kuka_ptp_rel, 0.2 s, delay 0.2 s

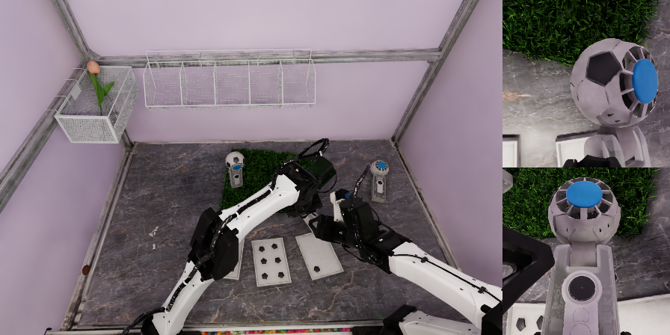R joints 28 67 35 -11 -5 36, 289 -138 111, 61 42 -68, 5 -87 -49, 47. L joints -52 133 130 -69 -8 -63, 341 -94 118, 28 -15 -95, 18 -96 21, 18. Camera -120 67 878, 64 -1 -77, -2 -100 -1

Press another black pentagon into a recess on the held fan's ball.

R: PTP_REL {A1 -0.12, A2 -0.20, A3 -0.16, A4 0.03, A5 0.14, A6 0.01}
R: GRIP(1.3)
L: PTP_REL {A1 0.02, A2 -0.24, A3 -0.40, A4 0.06, A5 -0.04, A6 0.11}
L: GRIP(11.7)
